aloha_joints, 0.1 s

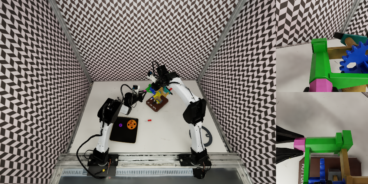R joints 23 126 128 -60 -12 -19, 487 -54 191, 39 37 -84, 70 -71 1, 5. L joints -24 127 63 64 24 -19, 492 15 119, 67 -74 -2, -69 -64 33, 24. Camera -120 56 881, 63 1 -78, 0 -100 -2
[-0.413, 2.225, 1.096, 1.116, 0.416, -0.326, 0.26, 0.405, 2.197, 2.227, -1.039, -0.205, -0.327, 0.06]

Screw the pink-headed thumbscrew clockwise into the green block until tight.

[-0.415, 2.223, 1.094, 1.120, 0.408, -0.020, 0.25, 0.405, 2.193, 2.222, -1.025, -0.207, -0.328, 0.00]
